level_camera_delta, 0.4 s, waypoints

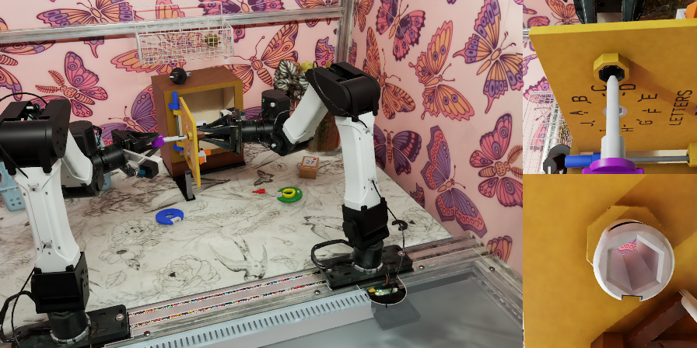R -141 502 1052, -99 -1 -11, -2 100 5, 22. L -260 505 1013, 73 -2 68, -3 100 6, 28. Camera 715, 0 51 86, 100 0 0

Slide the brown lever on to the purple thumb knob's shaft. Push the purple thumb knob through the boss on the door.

R499502500499500500497 L502500499500500500497
